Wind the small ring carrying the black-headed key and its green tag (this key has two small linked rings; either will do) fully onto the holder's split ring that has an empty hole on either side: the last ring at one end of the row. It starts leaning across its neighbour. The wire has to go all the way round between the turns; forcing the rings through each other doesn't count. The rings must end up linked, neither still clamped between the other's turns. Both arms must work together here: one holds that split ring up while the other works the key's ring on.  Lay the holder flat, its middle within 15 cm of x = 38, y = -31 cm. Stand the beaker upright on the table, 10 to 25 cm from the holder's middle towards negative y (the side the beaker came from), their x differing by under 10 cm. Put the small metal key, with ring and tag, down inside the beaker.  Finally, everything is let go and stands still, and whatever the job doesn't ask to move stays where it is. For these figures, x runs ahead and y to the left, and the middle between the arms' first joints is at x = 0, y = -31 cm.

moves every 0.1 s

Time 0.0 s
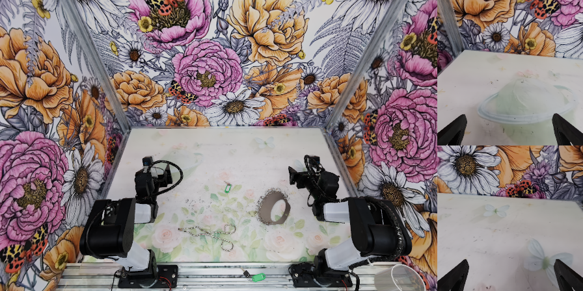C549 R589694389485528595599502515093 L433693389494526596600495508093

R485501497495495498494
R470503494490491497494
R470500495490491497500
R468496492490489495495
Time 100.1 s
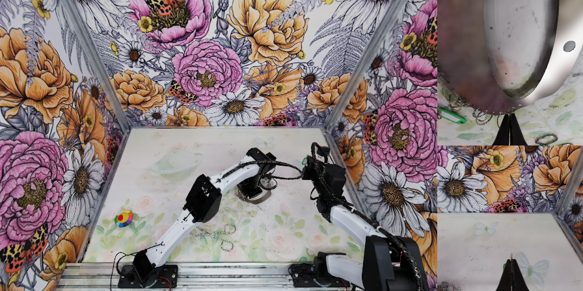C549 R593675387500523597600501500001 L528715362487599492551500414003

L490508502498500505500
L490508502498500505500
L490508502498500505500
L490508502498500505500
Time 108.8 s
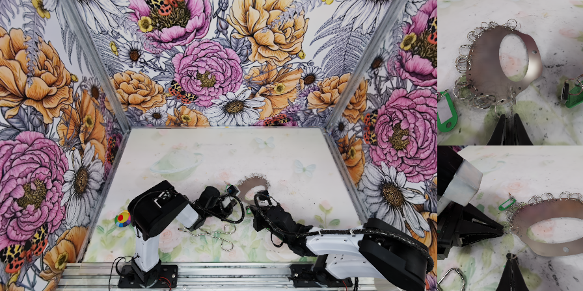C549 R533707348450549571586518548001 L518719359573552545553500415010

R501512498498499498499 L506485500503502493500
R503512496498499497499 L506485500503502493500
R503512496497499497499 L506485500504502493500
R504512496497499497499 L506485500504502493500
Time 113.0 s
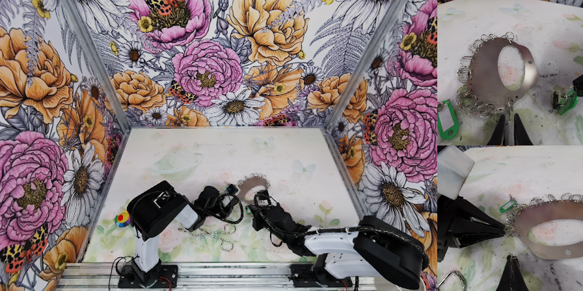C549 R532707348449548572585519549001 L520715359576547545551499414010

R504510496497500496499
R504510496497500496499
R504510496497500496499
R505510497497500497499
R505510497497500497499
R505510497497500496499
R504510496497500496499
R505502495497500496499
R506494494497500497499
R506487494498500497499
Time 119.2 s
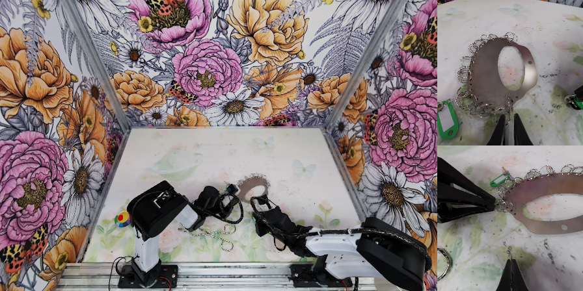C549 R536715344455560566587513548001 L520715359576547545551499414010

R483478518509500510499
R483478519508500510499
R482477520509500510499
R482476520509500510499
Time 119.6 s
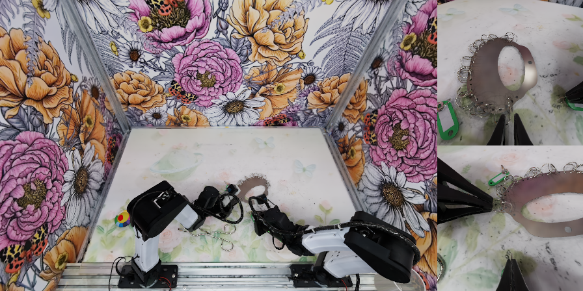C549 R536717346454560566587513548001 L520715359576547545551499414010

R482475518509500510499
R485475516508500509499
R486475514507500508499
R487475513507500508499
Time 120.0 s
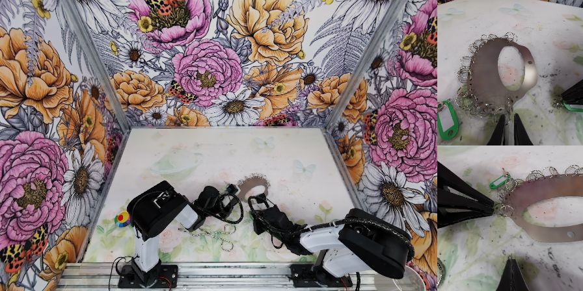C549 R535717347453559566586514548001 L520715359576547545551499414010

R487476513507500508499
R487475513507500508499
R487475513507500508499
R487475513507501508499
R487475514507501508499
R487475514507501508499
R487475513507501508499
R487476513507501508499
R487475514507501508499
R487475514507501508499
R487475513507501508499
R487475513507501508499
R487475513507501508499
R487475514507501508499
R487476513507501508499
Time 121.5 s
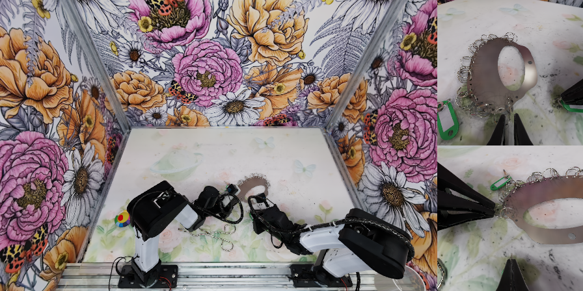C549 R534716347453558566586514549001 L520715359576547545551499414010

R489477512507501508499
R491480511506501507499
R491480510506501507499
R491481510506501506499
R491481510506501506499
R491481510506501506499
R491481510506501506499
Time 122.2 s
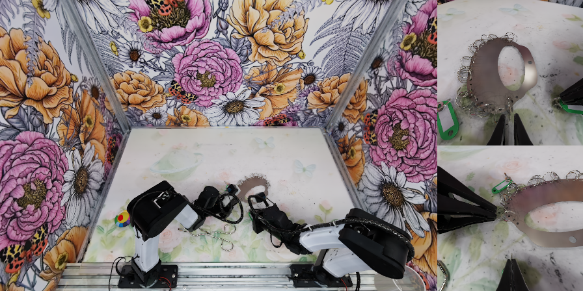C549 R534715348452557567586515549001 L520715359576547545551499414010

R491481510506501506499
R492483509505501506499
R495487507504501504499
R498492504503501503499
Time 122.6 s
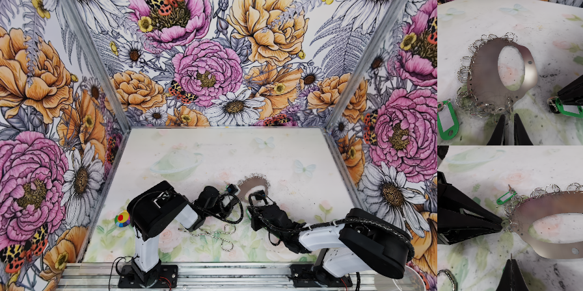C549 R531712349450553569585517549001 L520715359576547545551499414010

R500495503
R501496503
R501498502
R502499502
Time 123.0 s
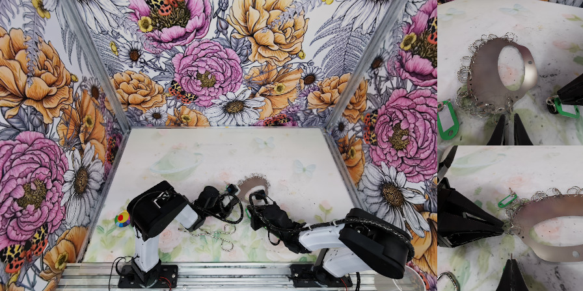C549 R531711350449551569585518549001 L520715359576547545551499414010

R502500502
R502500501
R502500501
R503501501
R503501501
R504501499 L503500501501500498500
R505501497 L505501501503500496500
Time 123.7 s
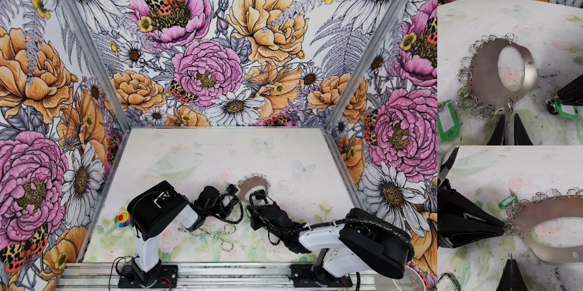C549 R531711350449551569585518549001 L520715359576546546551500414010

R506501495 L507502502503500496500
R507501493 L507501502502500496500
R509502492 L507498503502500496500
R510504490 L507497504501500497500
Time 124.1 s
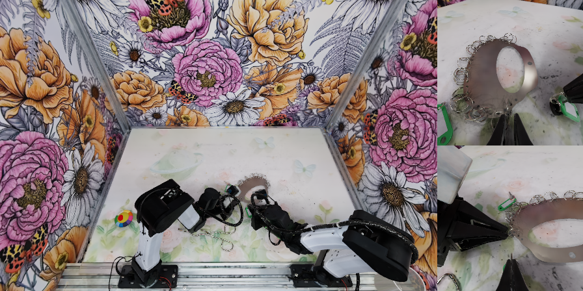C549 R532709350449549571585518549001 L521717360578543546551500414010

R509506491 L506497504
R507508492498500498499 L504498502
R507509493497500497499 L503499500
R507509493497500497499 L502500499
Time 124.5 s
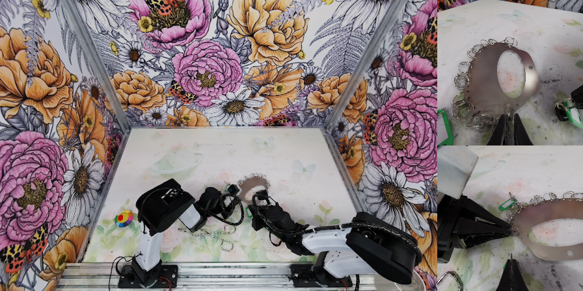C549 R532709349449549571585518549001 L522716360578542546551500414010

R507509494497500497499
R506508494498500498499
R506508494498500498499
R506508494
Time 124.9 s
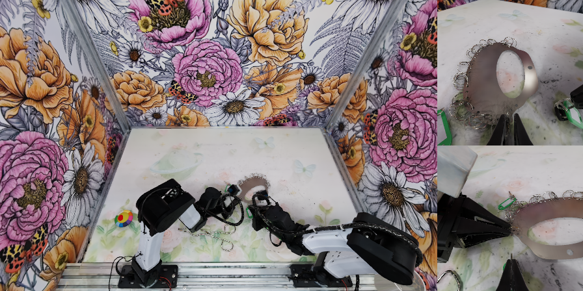C549 R532709349449549571585518549001 L523716360578542546551500414010

R505508494
R506508494
R506508494
R505508494
R505508494
R506508494
R505508494
R505508494
R506508494
R506508494
R505508494
R505508494
R505508494
R505508494
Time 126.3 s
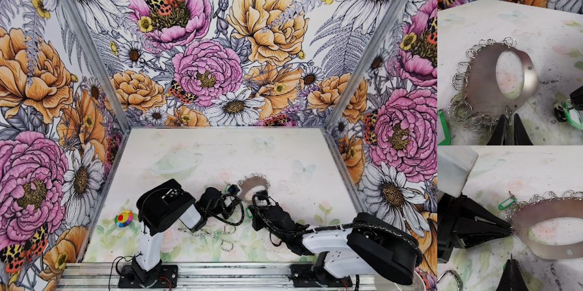C549 R532709349449549571585518549001 L523716360578542546551499414010

R506508494
R505507496
R504504498
R502502499
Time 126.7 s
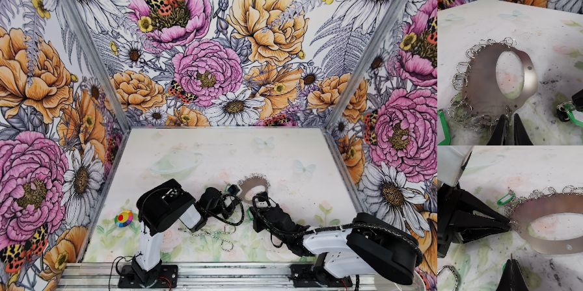C549 R533710348449550570585517549001 L523716360578542546551499414010

R502502499
R502502499 L500500501500500500495
R502502499 L500500500500500500495
R502502499 L500501500500500500495
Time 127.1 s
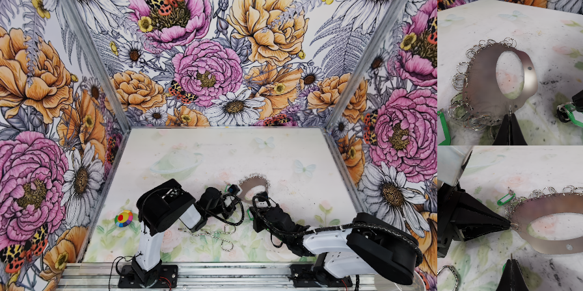C549 R533710348449550570585517549001 L523716360578542546551499414003

R502502499
R502502499
R502502499
R502502499 L499501500500500500506
R502502499
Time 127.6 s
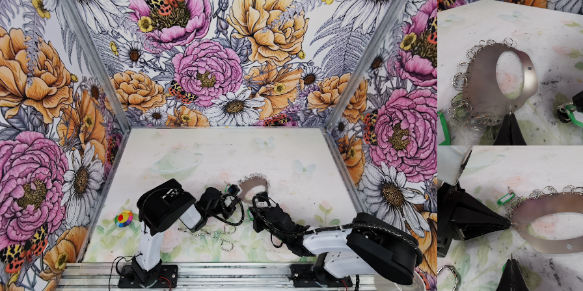C549 R533711348450551570585517549001 L523716360578541546551499414002

R502501499
hold
hold
hold
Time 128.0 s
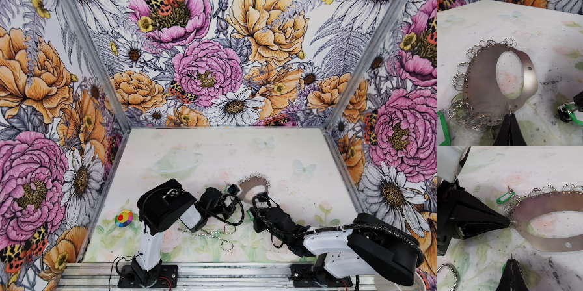C549 R534711347450551570585517549001 L523716360578541546551499414002

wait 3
L500501499498500504500
L500500500495500508500
L500500500493500512500
L499500499492500515500
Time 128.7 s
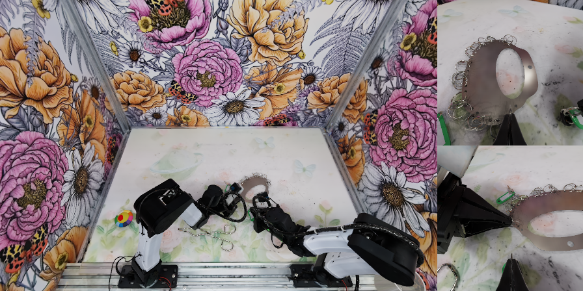C549 R534711347450551570585517549001 L524716361576547545551498414002

L498501497491500516500
L497501497491500516500
L496501496491500516500
L495501496491500517500
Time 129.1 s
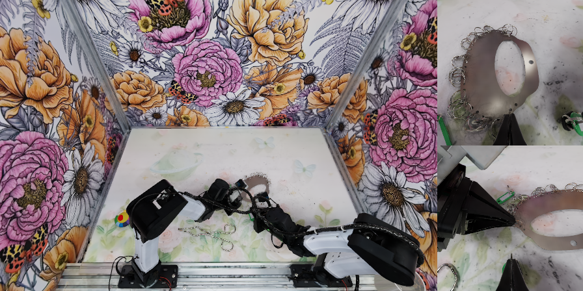C549 R534711347450551570585517549001 L525716362569560541552499414002

L494501495491501517500
L493501495491501517500
L492501494490501517500
L492500493490500517500
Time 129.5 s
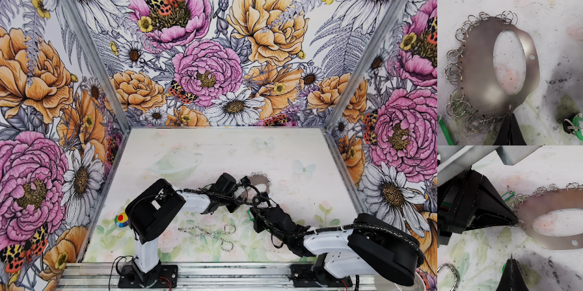C549 R534711347450551570585517549001 L526716362560572535552499414002

L492500493490500517500
L492501493490501517500
L492503493490501517500
L492505493490501518500
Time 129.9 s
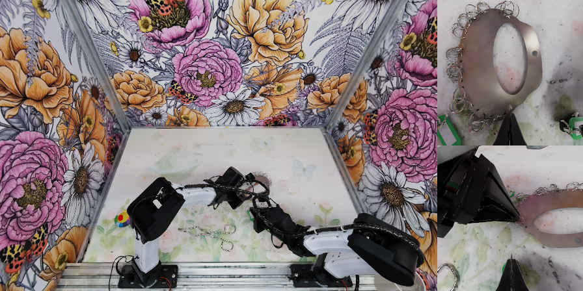C549 R534711347450551570585517549001 L526714363550581530552499415002

L491507491489501518500
L490506491489501518500
L490505491489501518500
L490505491489501518500
